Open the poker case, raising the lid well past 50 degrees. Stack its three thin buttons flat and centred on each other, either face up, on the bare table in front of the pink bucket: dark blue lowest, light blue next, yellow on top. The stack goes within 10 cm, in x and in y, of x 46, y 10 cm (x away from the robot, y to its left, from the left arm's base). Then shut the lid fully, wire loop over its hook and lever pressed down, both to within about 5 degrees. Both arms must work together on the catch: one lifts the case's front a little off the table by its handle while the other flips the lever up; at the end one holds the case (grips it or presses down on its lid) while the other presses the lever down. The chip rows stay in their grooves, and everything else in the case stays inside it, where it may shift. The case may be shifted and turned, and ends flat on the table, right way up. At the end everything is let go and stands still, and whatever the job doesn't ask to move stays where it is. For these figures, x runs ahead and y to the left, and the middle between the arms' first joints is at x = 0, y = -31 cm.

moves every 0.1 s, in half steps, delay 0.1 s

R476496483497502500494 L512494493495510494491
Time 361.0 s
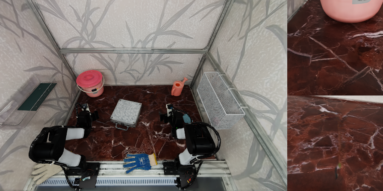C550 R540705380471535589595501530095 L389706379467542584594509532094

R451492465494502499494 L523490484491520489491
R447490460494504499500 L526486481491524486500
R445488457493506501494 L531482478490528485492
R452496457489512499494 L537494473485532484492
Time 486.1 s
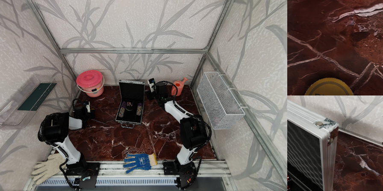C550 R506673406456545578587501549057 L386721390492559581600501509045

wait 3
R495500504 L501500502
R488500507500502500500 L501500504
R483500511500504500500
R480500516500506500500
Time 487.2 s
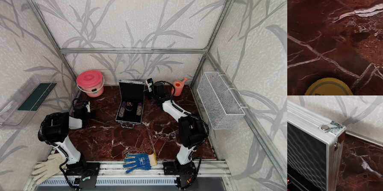C550 R503674408458545579588500547057 L386721390492559580600501509057

R478492523503508503500 L516452479
R478494520501510502500 L527424473
R483498514500508503500 L524434475
R483500514500508503500 L538446480500506500500
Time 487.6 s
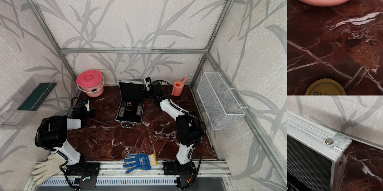C550 R500674410460545580589500545057 L388713390493557582600500508057

R484500513500506503500 L546464483494510499500
R484500515500506503500 L547466488493512498500
R483500514500506503500 L555450507502518499500
R483498514498506501500 L559440522506522498500
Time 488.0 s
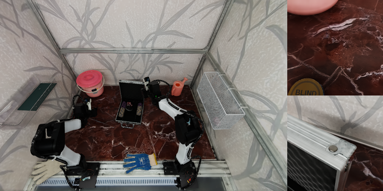C550 R499674411462545581590500543057 L395707388498558581600500503057

R482498512500506500500 L568440527507528497500
R482500512498506501500 L577438528509532498500
R482506512498506501500 L578438529509534498500
R482508512498506501500 L578438529509536498500
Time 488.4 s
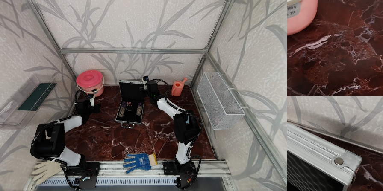C550 R497673413463544582591500541057 L404700393509556583600499491057

R486508509497506500500 L578440529509536498500
R489504506 L580448528507536499500
R494502505 L583458526504538499500
R494502505 L581462524503538500500
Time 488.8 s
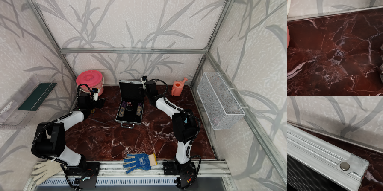C550 R496673414464544582592499540057 L416689400523550583597498474057

R495506504 L580460525504538499500
R494506502 L580456525504538499500
R494504502 L583456526504538499500
R496504501 L583458526504536499500
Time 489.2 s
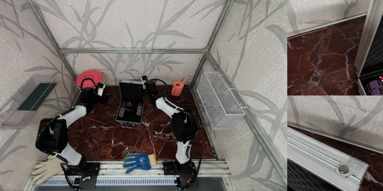C550 R495673414465544583592500539057 L426683405536548580592499460057

L577464522504534499500
L574472525503528500500
L567480528500522500500
L560486526500518500500
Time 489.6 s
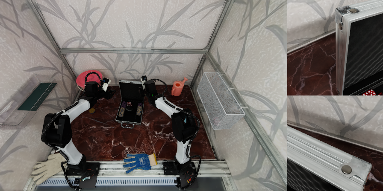C550 R495674414465545583592500539057 L438675412549544575584499445057

L544492516500514500500
L533498512498508501500
L529498513498506501500
L528496516
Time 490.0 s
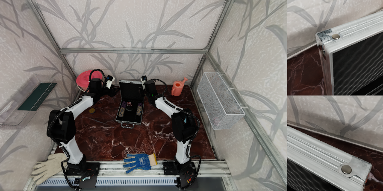C550 R495674414465545583592500539057 L445674416553544572581499441057

L525498515
L519500513
L516498513
L516498513
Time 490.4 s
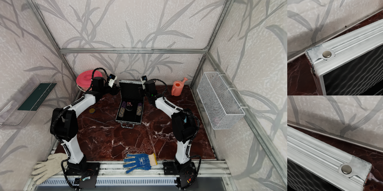C550 R495674414465545583592500539057 L448674418555544571580499439057

L516498513
L513498510
L508500506
L505500503
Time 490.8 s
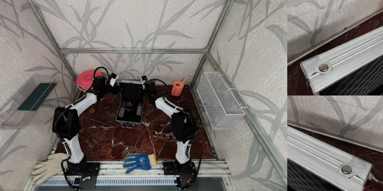C550 R495674414465545583592500539057 L450673420555544571579500439057

L503500503
L503500503
L504500502
L504500502
hold
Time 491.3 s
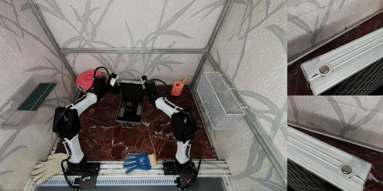C550 R495674414465545583592500539057 L450673420554545571579500439057

hold
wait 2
R487498500501498502500 L512500498
R476498502 L525498495500502500500
R467496498501496502500 L532498492502506499500
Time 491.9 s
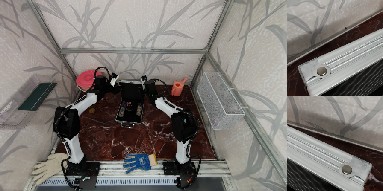C550 R494674414465545582592500539057 L451674420554545571580500440057

R463494496501494504500 L535498489500508497500
R465492492501492504500 L530498489500508497500
R456490490501488507500 L536496487500510497500
R456492490502488506500 L534496488500510497500
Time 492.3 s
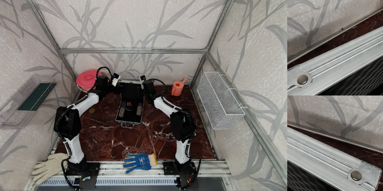C550 R493674415466545583593499538057 L454673420555545571579500439057

R458492490502488506500 L534496488502510496500
R457490476502486506500 L531494475502512496500
R455488464502486509500 L528492462502512496500
R452486438502486509500 L525492436502512496500
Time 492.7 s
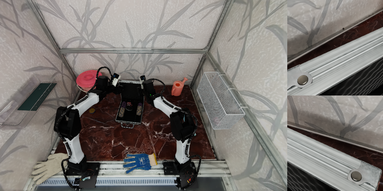C550 R493674415467545583593499537057 L454674420554545571580500440057

R451486414502486509500 L522490413502512496500
R449488390501484507500 L517486394502512496500
R448494382499484508500 L516480389503514495500
R451494408499484508500 L520480414505514493500
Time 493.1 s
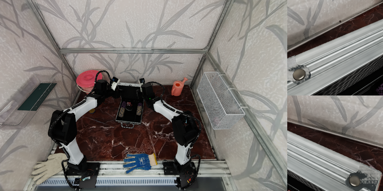C550 R492674406469544584593498536057 L453676410553547571580499440057

R452502413500484510500 L519488415505512493500
R451508408500484510500 L517494414508512494500
R452508410500484510500 L519494415508512494500
R453516407500484510500 L517500414506512492500
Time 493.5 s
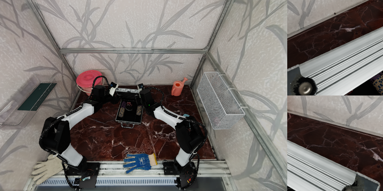C550 R490675395469545584593497536057 L451678398553548570580499440057

R454520409502484512500 L516506415509514492500
R456518417503484513500 L517504422509514492500
R454524419501484514500 L518510424509514492500
R455526423503484516500 L518512426511512491500
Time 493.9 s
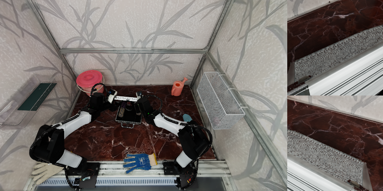C550 R489681384470546584593496536057 L450683387553549570580498440057

R458522429503484516500 L518508434511512491500
R456526430504484517500 L518516434511512491500
R457524434506486521500 L518520436514512491500
R459516443506486521500 L517516442514512491500
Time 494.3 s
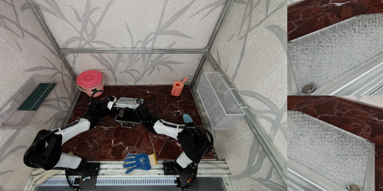C550 R488690374470548582593494537057 L449691378553549569580498440057

R460518448508488522500 L518522446514512491500
R459516456510490525500 L518524452515512490500
R461508465509492524500 L520514458515512490500
R461520468509492524500 L520524461512512490500
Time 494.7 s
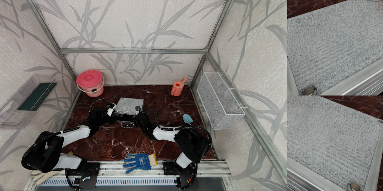C550 R487700366469549581592494539057 L448700371552549570580499441057

R462522472510492525500 L522532467512512490500
R463534471509490524500 L520546468511514491500
R463536473506490523500 L522548470511514491500
R463516483510492525500 L524530478512514490500
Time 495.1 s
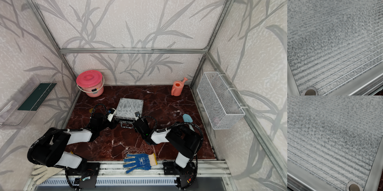C550 R486711362469549581592494539057 L447710367552550569580499441057

R466502489510492525500 L525514483515514490500
R465486492510492525500 L524496485515512490500
R467482491509490521500 L524488485512514490500
R484490493506492513500 L511490488509508492500
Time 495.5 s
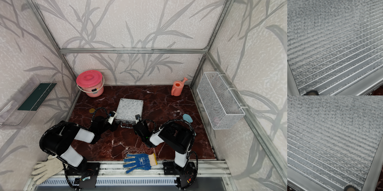C550 R485716361469547583593496537057 L447716367552548571581500441057

R501496494503496507500 L500492490507504497500
R514496491502496506500 L487492490506506498500
R525496490501496504500 L475492492505506496500
R522490480 L478462489505508496495
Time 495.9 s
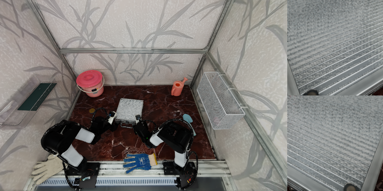C550 R485716361467545583593498538057 L446716367552546572581500441057

R514478473 L483432488504506499495
R508474475 L496424485504508499500
R506472469 L498436488503516503494
R511480463 L498466488494522508494
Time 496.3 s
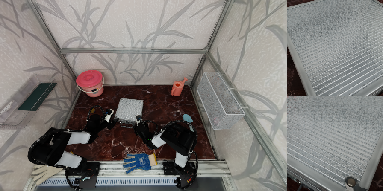C550 R485713359464543583592500540057 L444705368554541573580501440052

R513482461 L499496486489534512493
R511482463496502498500 L505500483490544513495
R510484468495500497495 L510504481492554512493
R509486472493500495495 L515510480492558512495
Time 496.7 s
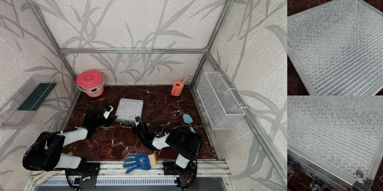C550 R484709354463543582591500541056 L444701370560546565572502431042

R511490478492500494490 L518516475492562512494
R506490482489498493493 L517516471492562512500
R503488487489496493488 L516514469493562511493
R497488487488494494491 L514510470492562509495
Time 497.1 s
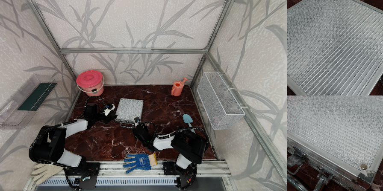C550 R484707351463547580590498543045 L445701371571552547553504415035

R496492488488492494486 L512512467492562509493
R496494488487492493490 L511510466491562508495
R497494490485490494485 L510510461489562506493
R497492493485490494490 L507510458489560506500
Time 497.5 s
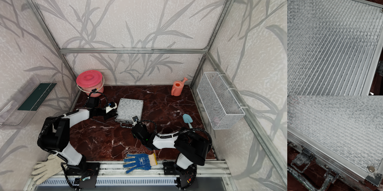C550 R482706350461552576589498546027 L447702373577559526527506404026

R498492491485490494485 L507508455487560506494
R499494493487490493490 L505506452487558506500
R499494493487488493485 L506502454485558504493
R499492493487488493490 L506502451483556504495
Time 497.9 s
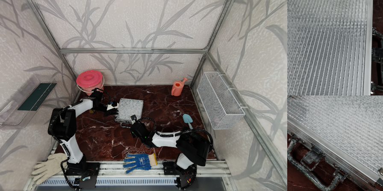C550 R479705349459558570586500551006 L448704375576564505501507400019

R502492493491492495500 L504510451483546501500
R505492493495494497500 L503520446483536501500
R508494494 L499530444483524501500
R509492495 L496532457486516501500
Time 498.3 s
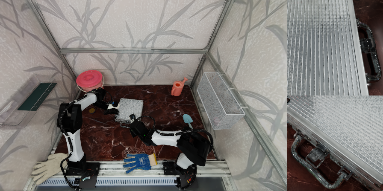C550 R478705349458563566584500554000 L449706374574566488480504402015

R509488498 L496528467488510502500
R507488499 L494524471490506503500
R506488501 L492526471488504504500
R506496501 L490532469486504509500
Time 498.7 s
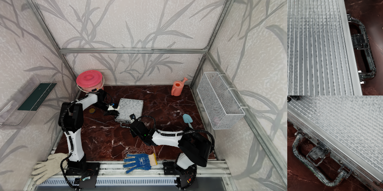C550 R479704348457563565584500555000 L449708372573567484476503403015

R504502499 L488538469488504510500
R504504499 L485544469486504511500
L484546467486504514500
L484544467486504511500
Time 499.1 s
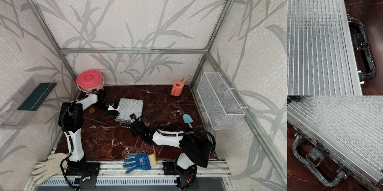C550 R479704349457563565584500555000 L449708372573567484476503403015

L485544469486504511500
L485544469486504511500
L485544469486504511500
L485544466486504511500
L485544469486504511500
L485544469486504511500
L485544466486504511500
L485544469486504511500
L485544469486504511500
R488508502500484500500 L486544467486504511500
R478518505499466498500 L484544467486504511500
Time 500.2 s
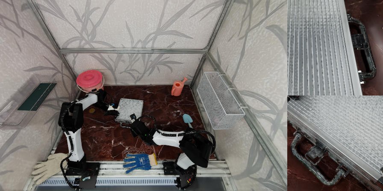C550 R479704348457563565583500555000 L449708372573567484476503403015

R470526504499452498500 L484544467486504511500
R460532502499442498500 L485544469486504511500
R457540494500438497500 L485544469486504511500
R456542490499434498500 L484544467486504511500
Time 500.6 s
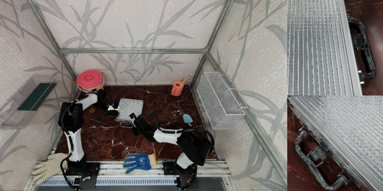C550 R478708351447565555572500569000 L449708372573567484476503403015

R459538494500442500500 L484544467486504511500
R462532500500448500500 L485544469486504511500
R466514502503462503500 L486544467486504511500
R464502509504476505500 L485544469486504511500
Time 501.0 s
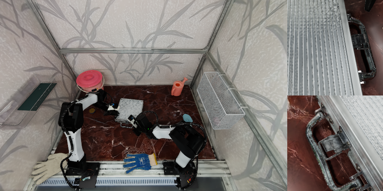C550 R476715350438568539554501584000 L449708372573567484476503403015

R467500514505488506500 L485544469486504511500
R471506518502494506500 L485544469486504511500
R476508515 L485544469486504511500
R479508512 L485544469486504511500
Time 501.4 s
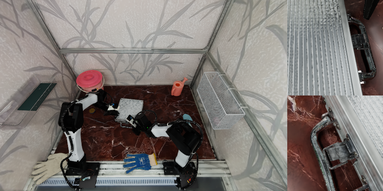C550 R474717351435567536549500587000 L449708372573567484476503403015

R478508510500498503500 L484544467486504511500
R478512510 L485544469486504511500
R476514509498498501500 L485544469486504511500
R481510508 L484544467486504511500
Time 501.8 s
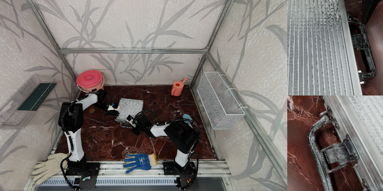C550 R473719352435567536549501587000 L449708372573567484476503403015

R481506508 L484544467486504511500
R484500508 L485544469486504511500
R484500508 L485544469486504511500
R485500507 L485544469486504511500
R485502507 L485544469486504511500
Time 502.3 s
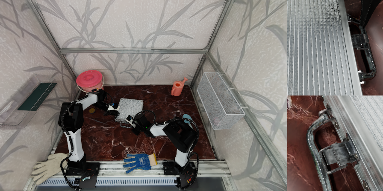C550 R473719352436568536549501587000 L449708372573567484476503403015

R487500506 L484544467486504511500
R491500502 L485544469486504511500
R494500499 L486544467486504511500
R496500498 L484544467486504511500
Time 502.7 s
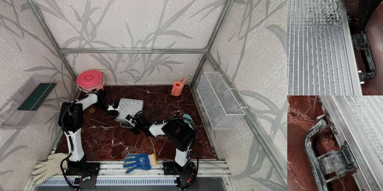C550 R472719354435567536549500587000 L449708372573567484476503403015

R497502497 L484544467486504511500
L485544469486504511500
L485544469486504511500
L484544467486504511500
R494504499 L485544469486504511500
R490508503 L485544469486504511500
R485508504 L485544469486504511500
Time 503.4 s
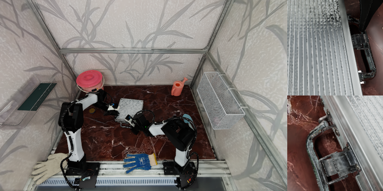C550 R471720353435567535548501588000 L449708372573567484476503403015

R484504505 L484544467486504511500
R491500505 L484544467486504511500
R497502503 L485544469486504511500
R500494503 L485544469486504511500
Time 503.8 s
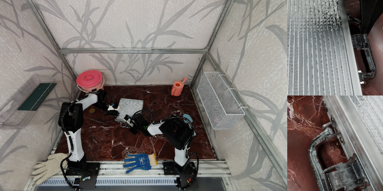C550 R468720354434567535548502588000 L449708372573567484476503403015

R500486503 L485544469486504511500
R498480504 L485544469486504511500
R500474503 L485544469486504511500
R500472503 L485544469486504511500
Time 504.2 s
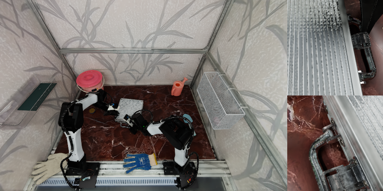C550 R467720354434567534548502588000 L449708372573567484476503403015

R501468502 L485544469486504511500
R503466503 L484544467486504511500
R502464506 L484544467486504511500
R504470505 L485544469486504511500
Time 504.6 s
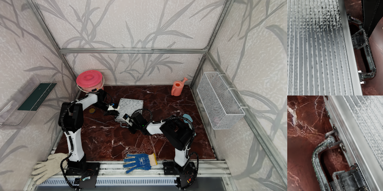C550 R467718354434567534547502588000 L449708372573567484476503403015

R504474505 L485544469486504511500
R504474505 L485544469486504511500
R504476505 L485544469486504511500
R504476505 L485544469486504511500
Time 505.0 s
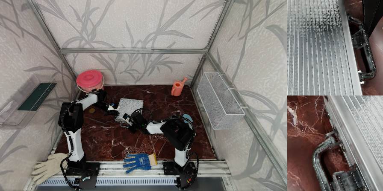C550 R467717354435568533547503588000 L449708372573567484476503403015

R502478506 L484544467486504511500
R499484506 L485544469486504511500
R498488507 L485544469486504511500
R497490505 L485544469486504511500
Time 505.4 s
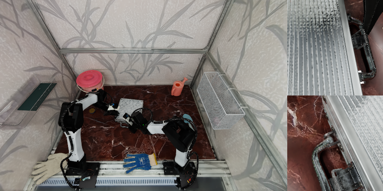C550 R468716354436568534548502588000 L449708372573567484476503403015

R497490505 L485544469486504511500
R497492505 L485544469486504511500
R495494504 L484544467486504511500
R495494504 L484544467486504511500
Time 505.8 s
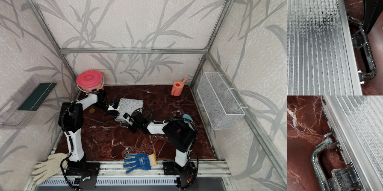C550 R468715354436568535549501587000 L449708372573567484476503403015

R495496504 L485544469486504511500
R495496504 L485544469486504511500
R495496504 L485544469486504511500
R495496504 L485544469486504511500
R495496504 L485544469486504511500
R495496504 L485544469486504511500
R495496504 L484544467486504511500
R495496504 L485544469486504511500
R495496504 L485544469486504511500
R495496504 L485544469486504511500
R495496504 L484544467486504511500
R495496504 L485544469486504511500
R495494504 L485544469486504511500
R497490505 L484544467486504511500
R497490505 L485544469486504511500
R497490505 L485544469486504511500
R497492505 L485544469486504511500
R497490505 L486544467486504511500
R497490505 L485544469486504511500
R497492505 L485544469486504511500
R497490505 L484544467486504511500
R497492505 L485544469486504511500
R497492505 L486544467486504511500
R497492505 L485544469486504511500
R497488505 L485544469486504511500
R497486505 L485544469486504511500
R497486505 L485544469486504511500
R497486505 L485544469486504511500
R497486505 L485544469486504511500
R497486505 L485544469486504511500
R497486505 L484544467486504511500
R497486505 L485544469486504511500
R497486505 L486544467486504511500
R497486505 L485544469486504511500
R497486505 L485544469486504511500
R497486505 L485544469486504511500
R497490505 L485544469486504511500
R498494504 L485544469486504511500
R500494503 L485544469486504511500
R500494503 L484544467486504511500
R501494502 L485544469486504511500
R501494502 L485544469486504511500
R501494502 L484544467486504511500
R501494502 L485544469486504511500
R501494502 L485544469486504511500
R501494502 L485544469486504511500
R501494502 L485544469486504511500
R501494502 L485544469486504511500
R501494502 L486544467486504511500
R501494502 L485544469486504511500
R501494502 L485544469486504511500
R501494502 L485544469486504511500
R503498500 L486544467486504511500
R503500497 L484544467486504511500
L485544469486504511500
L485544469486504511500
L485544469486504511500
L485544469486504511500
L485544469486504511500
L485544469486504511500
L485544469486504511500
L485544469486504511500
L484544467486504511500
L485544469486504511500
L485544469486504511500
L485544469486504511500
L485544469486504511500
L485544469486504511500
R504500499 L485544469486504511500
R506502498 L485544469486504511500
R506502498 L485544469486504511500
R506500498 L484544467486504511500
R506500501 L485544469486504511500
R506498501 L485544469486504511500
R506496501 L484544467486504511500
R506494501 L485544469486504511500
R506494501 L485544469486504511500
R506494501 L485544469486504511500
R506494501 L485544469486504511500
R506494501 L485544469486504511500
R506494501 L485544469486504511500
R506494501 L485544469486504511500
R506494501 L485544469486504511500
R506494501 L484544467486504511500
R506494501 L485544469486504511500
R506494501 L484544467486504511500
R504500499 L485544469486504511500
R504506499 L485544469486504511500
R504508499 L485544469486504511500
R504508499 L484544467486504511500
R504508499 L484544467486504511500
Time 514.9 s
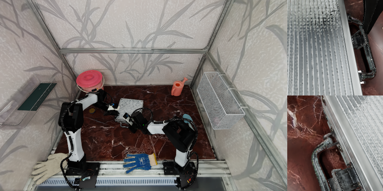C550 R468715354435568535549501587000 L449708372573567484476503403015

R504508499 L484544467486504511500
R504508499 L485544469486504511500
R504508499 L485544469486504511500
R504508499 L486544467486504511500
R504508499 L484544467486504511500
R504508499 L484544467486504511500
R504508499 L485544466486504511500
R504508499 L485544469486504511500
R504508499 L484544467486504511500
R504508499 L485544469486504511500
R504508499 L485544469486504511500
R504508499 L485544469486504511500
R504508499 L484544467486504511500
R504508499 L485544469486504511500
R504508499 L485544469486504511500
R504508499 L485544469486504511500
R507506497 L485544469486504511500
R509504495 L485544469486504511500
R509504495 L485544469486504511500
R509504495 L485544469486504511500
